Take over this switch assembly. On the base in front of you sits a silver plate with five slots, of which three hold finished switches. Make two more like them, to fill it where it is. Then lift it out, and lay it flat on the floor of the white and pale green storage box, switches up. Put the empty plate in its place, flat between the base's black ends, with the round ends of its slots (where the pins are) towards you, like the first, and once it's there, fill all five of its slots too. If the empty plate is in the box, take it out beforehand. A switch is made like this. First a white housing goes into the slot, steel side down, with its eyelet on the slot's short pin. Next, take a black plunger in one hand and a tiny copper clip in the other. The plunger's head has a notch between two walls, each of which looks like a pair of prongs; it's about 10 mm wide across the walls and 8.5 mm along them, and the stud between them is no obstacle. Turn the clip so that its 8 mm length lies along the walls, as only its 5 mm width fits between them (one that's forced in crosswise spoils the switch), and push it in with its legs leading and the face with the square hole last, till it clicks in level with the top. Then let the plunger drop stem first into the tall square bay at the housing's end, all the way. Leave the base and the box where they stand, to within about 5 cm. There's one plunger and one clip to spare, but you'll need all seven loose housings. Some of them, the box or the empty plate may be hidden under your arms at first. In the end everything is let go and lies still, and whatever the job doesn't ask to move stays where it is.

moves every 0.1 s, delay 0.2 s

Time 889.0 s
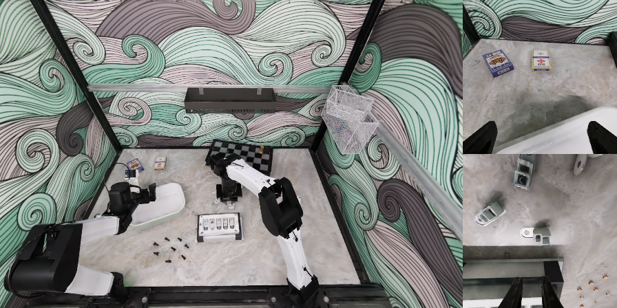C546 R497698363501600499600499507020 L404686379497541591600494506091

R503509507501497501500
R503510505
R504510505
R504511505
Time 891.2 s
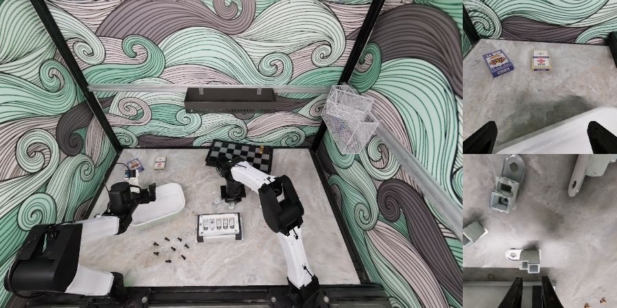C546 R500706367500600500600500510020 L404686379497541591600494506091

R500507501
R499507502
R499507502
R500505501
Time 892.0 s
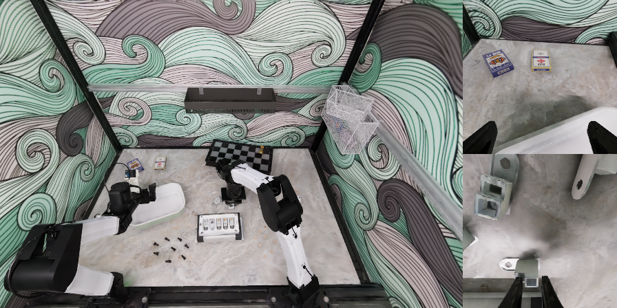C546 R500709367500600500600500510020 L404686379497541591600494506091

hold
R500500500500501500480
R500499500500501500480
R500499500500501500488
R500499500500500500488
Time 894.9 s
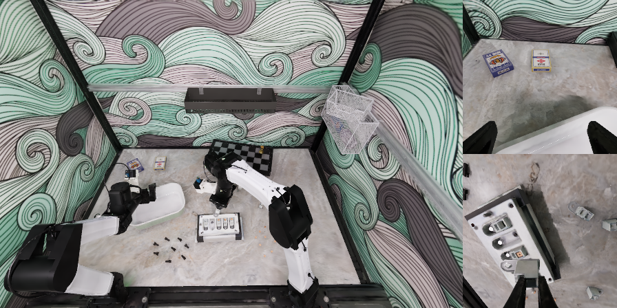C546 R485685347485599495532510594013 L404686379497541591600494506091

R483498486504481508490
R484493489504485508490
R486493491504487508490
R488493493503488508490
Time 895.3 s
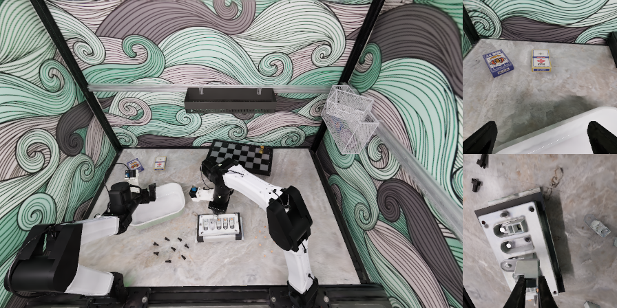C546 R483688344483598493518510598013 L404686379497541591600494506091

R488494493503488507490
R488494493503488507490
R488496493503488507490
R489497492502488507490
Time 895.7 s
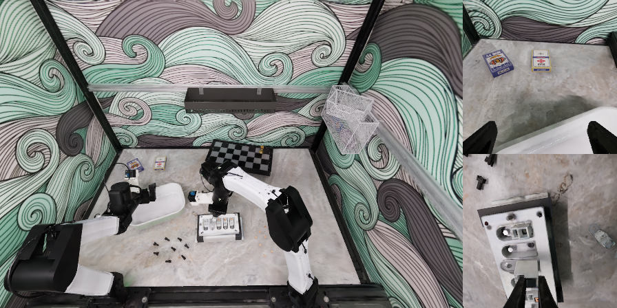C546 R483690344481598493509509599013 L404686379497541591600494506091

R489495493502490506490
R489491494502492506490
R490490494502494505490
R491490493501495505490
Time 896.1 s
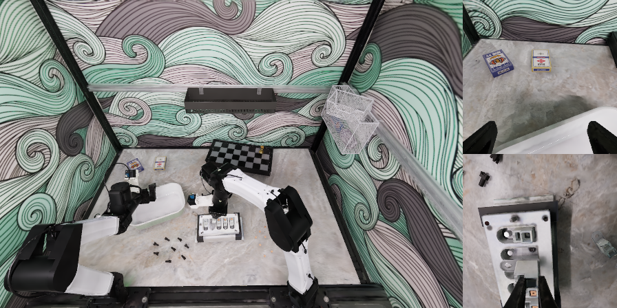C546 R482692343480598492502508600013 L404686379497541591600494506091

R492490493501496505490
R492490493500497504490
R493490494501497504490
R495491497501498503490
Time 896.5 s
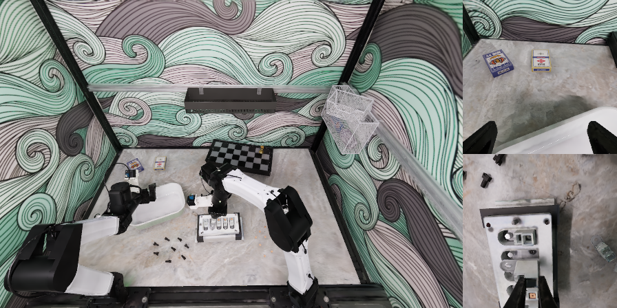C546 R481691342478597492499508600013 L404686379497541591600494506091

R498493499
R499497500
R500500501
hold
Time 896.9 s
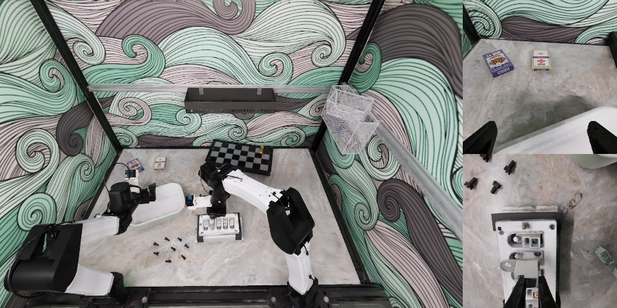C546 R480689341476597492497508600013 L404686379497541591600494506091

hold
R501504502
R501507502
R502510502
R503513502
R503512502
R503512503499502500490
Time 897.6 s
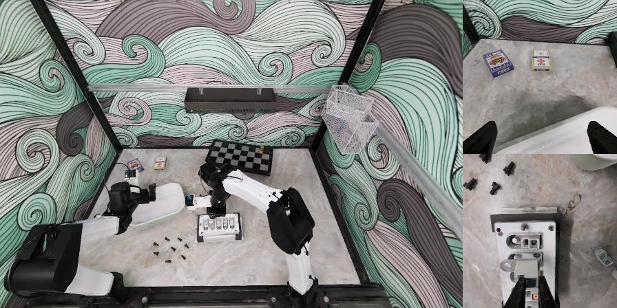C546 R480690341476597492497507600013 L404686379497541591600494506091

R503513503
R503513502
R502510502
R502508502
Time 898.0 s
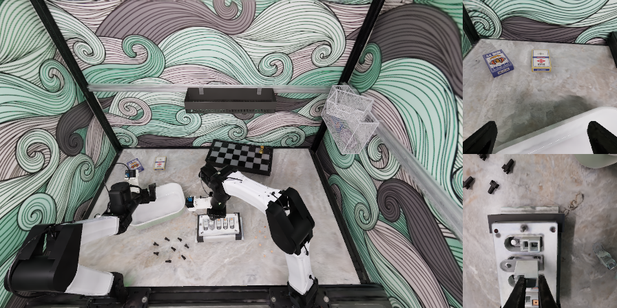C546 R480692341475597492497507600013 L404686379497541591600494506091

R503508501
R504508501
R504508501
R503507501
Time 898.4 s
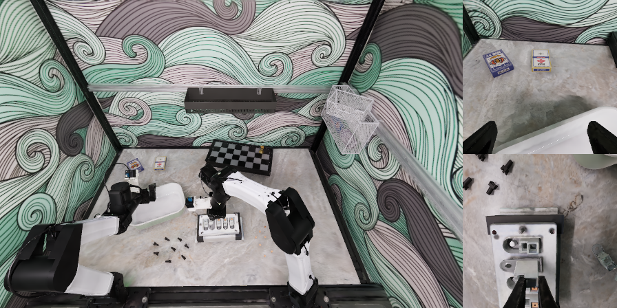C546 R479692341475596493497507600013 L404686379497541591600494506091

R503505501
R502505501
R501504500
R501504500
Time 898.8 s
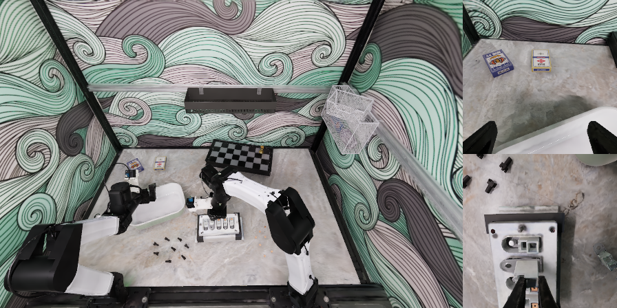C546 R480693341475597493497507600013 L404686379497541591600494506091

R500503500
hold
hold
hold
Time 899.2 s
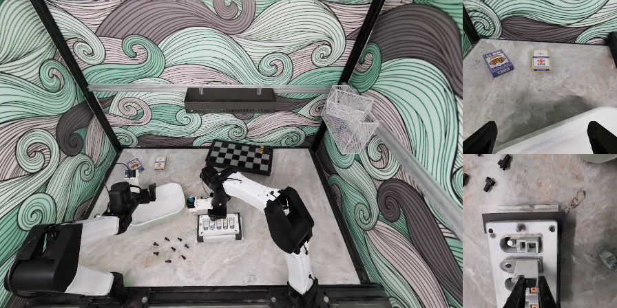C546 R480694342476597492498508600013 L404686379497541591600494506091

hold
R502499502
R505499504
R505499504
R504499503
R503500502
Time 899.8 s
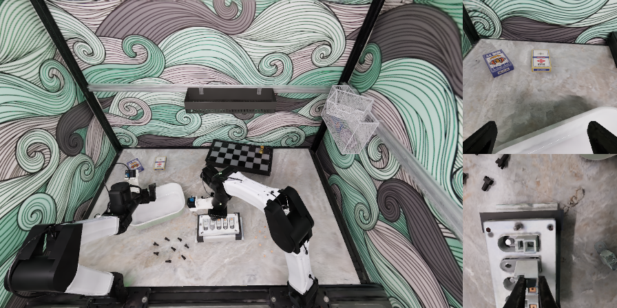C546 R481694342475596491499509600013 L404686379497541591600494506091

R502502501
R502504501
R502506501
R501508500
R501507501
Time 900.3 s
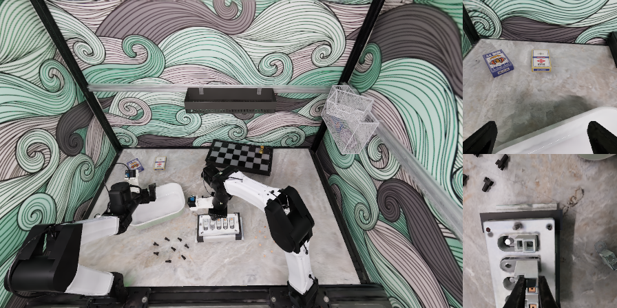C546 R481694342474596491499509600013 L404686379497541591600494506091

R502507500
R501503501
R501503501
R501503501
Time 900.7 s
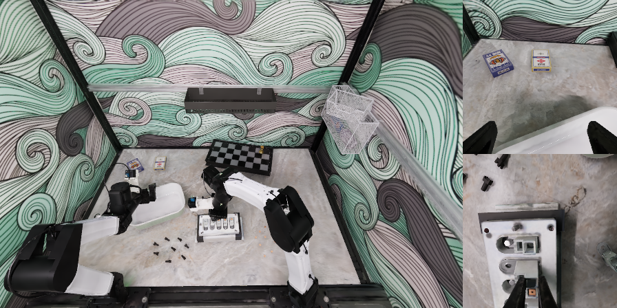C546 R481695342474596491499509600013 L404686379497541591600494506091

R501503501
R502503501
R502502501
R502502500
R502502500
R502502501
R502502501
R502502500
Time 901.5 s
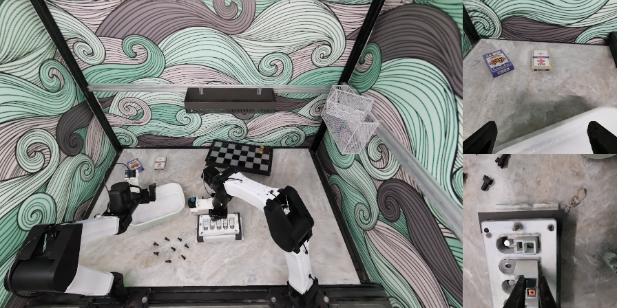C546 R481695342474596491498509600013 L404686379497541591600494506091

R500503500503499494490
R499505500505499488490
R499506501507499484490
R499505501507499482490
R500502501507500482490
R500503501507500482490
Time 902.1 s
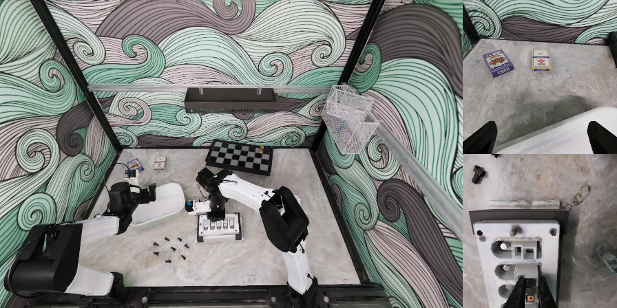C546 R480698342488599497495502600013 L404686379497541591600494506091

R500502501505501488490
R501502501503502493490
R502502502501502497490
R502502502500502497490
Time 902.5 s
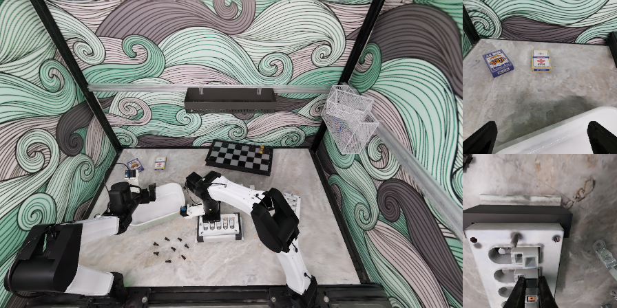C546 R480698342499600502494497600013 L404686379497541591600494506091

R501502502500502497490
R501502502500502497490
R502502501
R501501501
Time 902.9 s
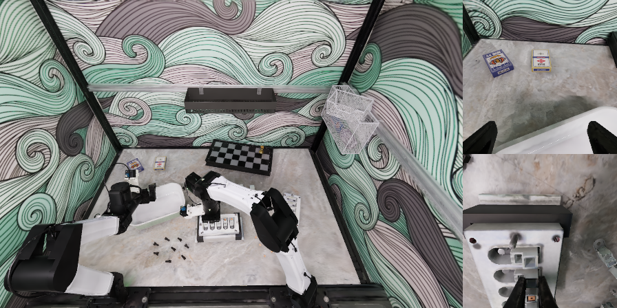C546 R480698342500600502495498600013 L404686379497541591600494506091

R501501502
R501501502
R501501501
hold
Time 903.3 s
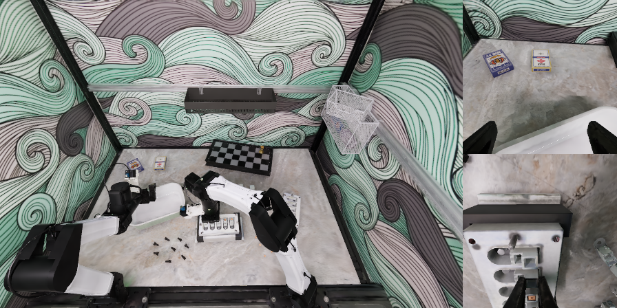C546 R480698342501600502495498600013 L404686379497541591600494506091

R501501501
R500500501
R499500499
R499500499500499500514
R500500500500500500507
R500499500500500500505
R499498497
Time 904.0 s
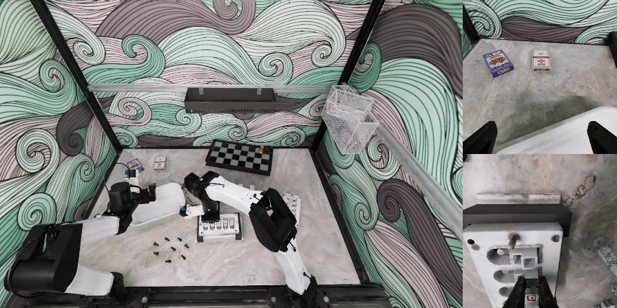C546 R480698342503600504496496600022 L404686379497541591600494506091

R498498497
R498498497
R498498497
R500493496 L506495489496495498489
R502487494497499500500 L513490478493490496489
R502482494 L518485467490484495483
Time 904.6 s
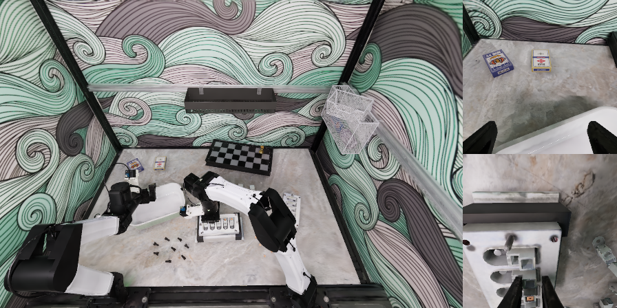C546 R480698342503600504495497600020 L405685378496543590600494507084

R502477494 L517485462487480494489
R499479496 L504496471488482496494
R494477500501499504500 L499502468485479496489
R489476503502499507500 L501505463484478496489
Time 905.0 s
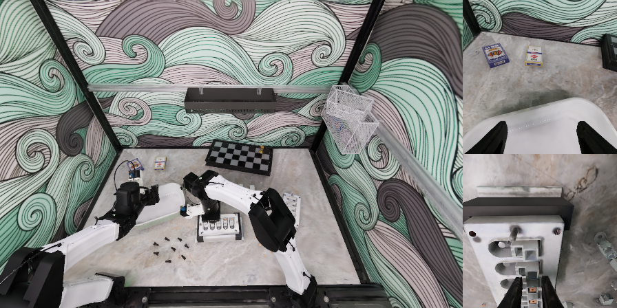C546 R481696342505600502495498600020 L414679370490549587598489518068

R489477504502499507500 L503501469488482497494
R503478503502501508500 L501498465488481498488
R517479500501503509500 L497503459485478500489
R520479499501504509500 L496503463486481501494
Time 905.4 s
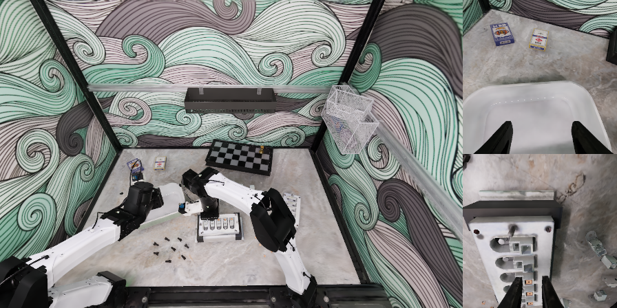C546 R480693343503600504496496600020 L418679363482558579594487531054

R524474501502504511500 L496504463487482501489
R525474501503504513500 L493509462486481502489
R532478497502504512500 L497509459486482502494
R521479499502502511500 L495505469489485503500
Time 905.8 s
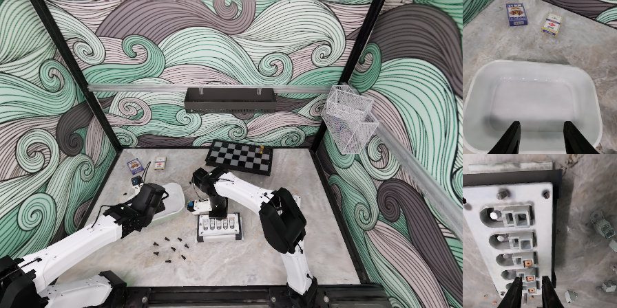C546 R490693343502600503503497600020 L421679354474568568589489545038

R519481500503502511500 L496505473492485501489
R522485500503502511500 L500505475493484499489
R532488496502503511500 L508505474494484497494
R521485500503502511500 L503502481496486499500
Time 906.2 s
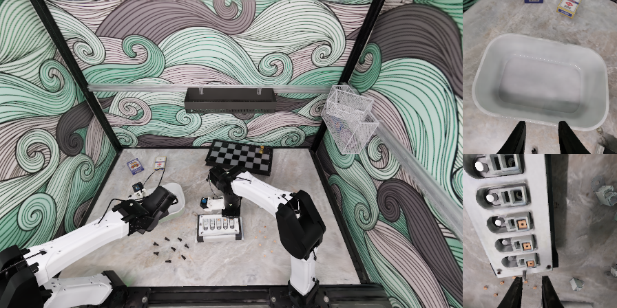C546 R502692342500600502509498600020 L425681346469575559583491556028

R519487501503501511500 L500506481495486500492
R520491500503501511500 L500511479494485500492
R529495497502503511500 L504515476493485499500
R520491499503502510500 L501511480494488500500
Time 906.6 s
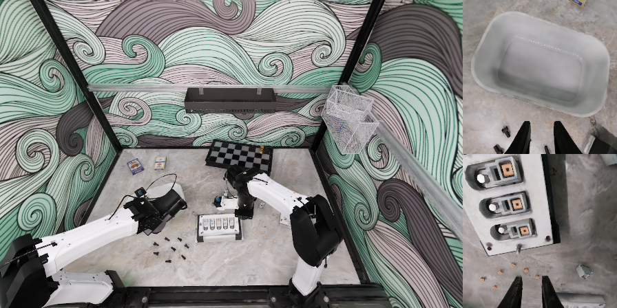C546 R513693343497600502515499599020 L429683342466578553575488565020

R517494502505501511500 L498515481492487500500
R517500502506501512500 L498519481491486499500
R523505500505502512500 L500524479489486499500
R522508504506503512500 L500527480489486499500
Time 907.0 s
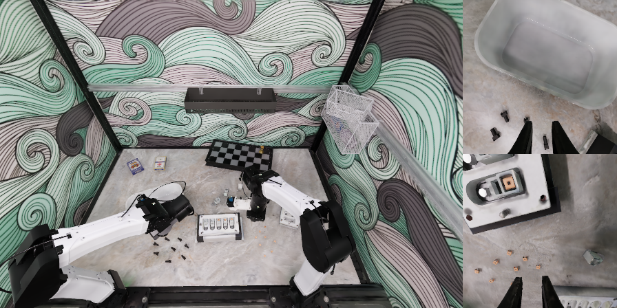C546 R525697341493600501523501597020 L432689338464583543565489575020

R513509507507502512500 L498526482489487499500
R506509507507501512500 L496524484490488500500
R502506508507500511500 L495521486491490500500
R498500510508499510500 L493516488493492501500
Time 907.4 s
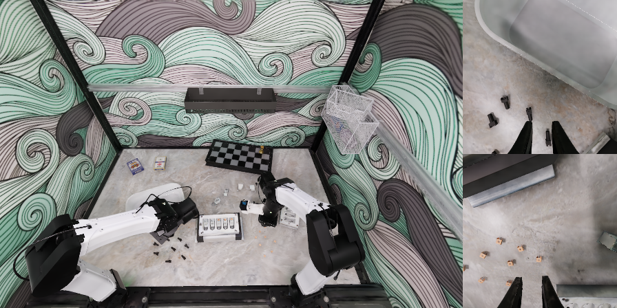C546 R534704341490599501529502596020 L434696335464587533557492582020

R494499509507499509500 L492516489493493502500
R493500508506499508500 L490516489492493503500
R493500507505499508500 L489516489492494503500
R493501506505500508500 L488515489492494504500
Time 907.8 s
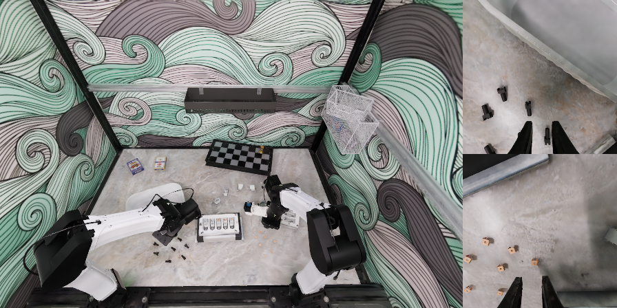C546 R535708342486599504531501595020 L435701334465590527551493586020

R493501505504500508500 L488513489493494504500
R493502504504500507500 L488513489493495504500
R493501505504500507500 L488513489493495504500
R493499505503500507500 L488511489493496504500
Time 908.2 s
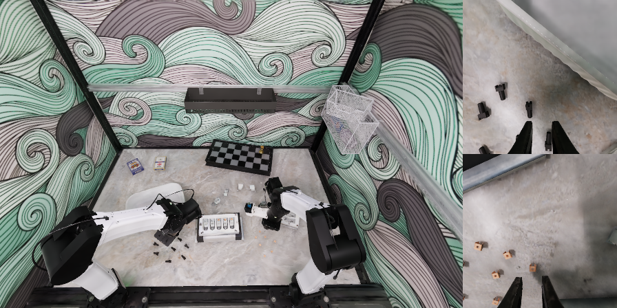C546 R536710342485599505532500595020 L435704334466591524547495588020

R493496505503500507500 L488508490494497505500
R492494505503499507500 L487506490495497505500
R492493504503499506500 L487504489495498505500
R492493503503499506500 L486504489495498506500
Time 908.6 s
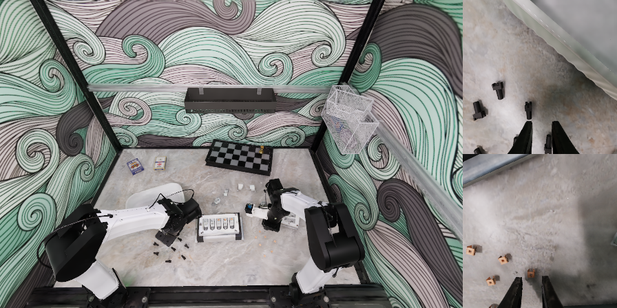C546 R536712342484599506533500595020 L436706334467592522545495589020

R493493503503499506500 L486504489495498506500
R494493502502499505500 L487503490495499506500
R496493502502499504500 L490501492496499505500
R497493502502499502500 L493500495497500503500
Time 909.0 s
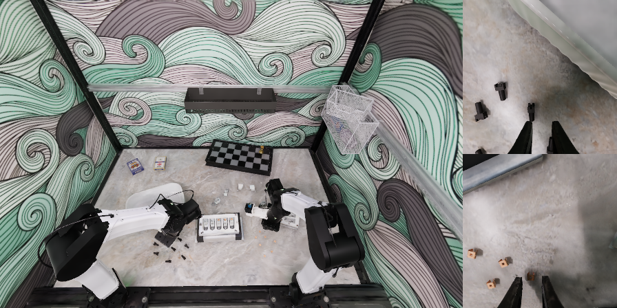C546 R535712342481598506533501595020 L434707332464591519544498590020

R498494502 L496499497
R500497501
hold
hold
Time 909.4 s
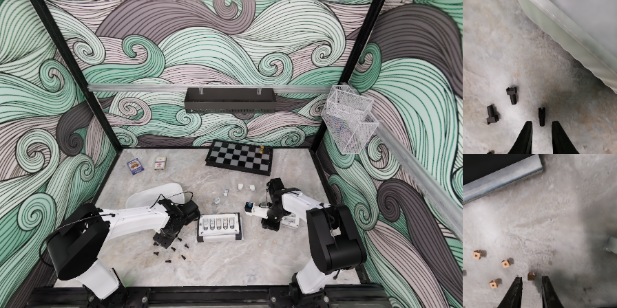C546 R534710343478597507532500595020 L432707331462591517544502590020

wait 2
R500502500 L503502499501499500500
R500505500 L506504498
R500508500500501500500 L505507499
R500511499 L504510499
R501511498 L504511501
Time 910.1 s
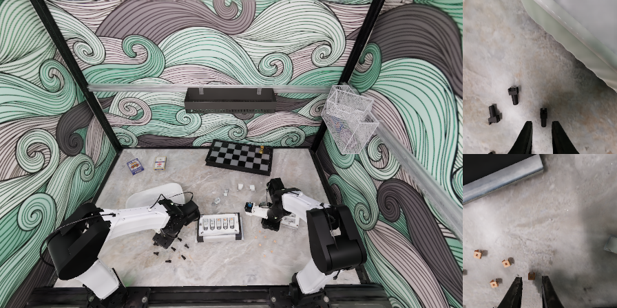C546 R534710343478597508532500595020 L432708330461591516543503590020

R501510498 L505511502
R500508499 L507508503502499498500
R501508498 L507508503502499498500
R501508497 L507509503502500498500
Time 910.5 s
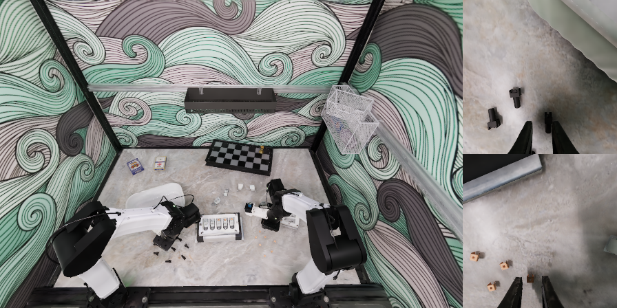C546 R534711343478597509532499595020 L431711330460590515542504591020

R501508497 L506507503502500498500
R501507497 L506505502502500498500
R500504498 L506503503502500498500
L506502502
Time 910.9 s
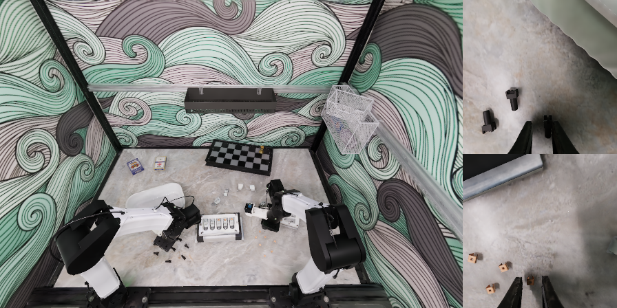C546 R534712343478597507532500595020 L432712330460590515542504591020

L505502502
L505502502
L504502502
L503501501
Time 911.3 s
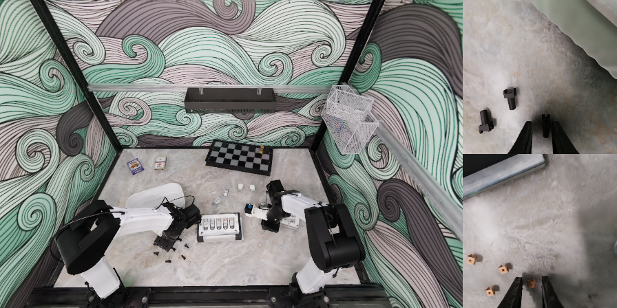C546 R534713343478597508532500595020 L432712330461591516542502591020

L502501501
hold
hold
hold
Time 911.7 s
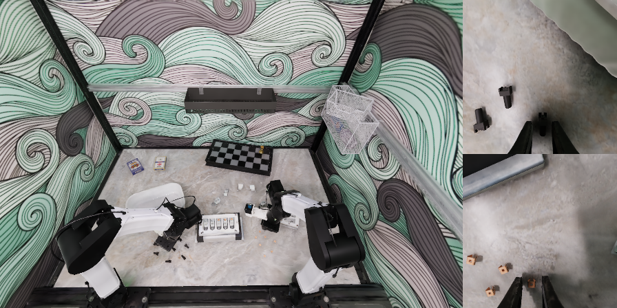C546 R534713343478597507533500595020 L433713331461591516542502591020

hold
L500500500500500500480
R500500500 L500499499500500500480
L500499500500500500494
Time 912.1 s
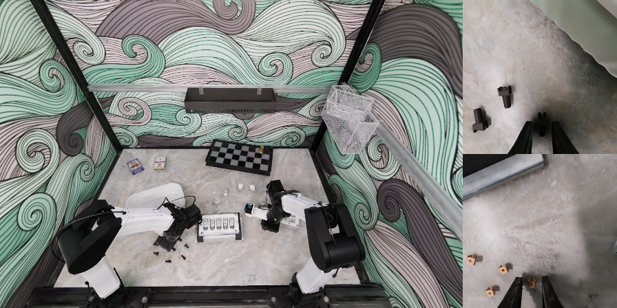C546 R534713343478597507533500595020 L433713331461591516542502591007

L500500500500500500494
L500500500500500500494
hold
R501500500500501500480
R501500500500501500480
R500500500500500500494
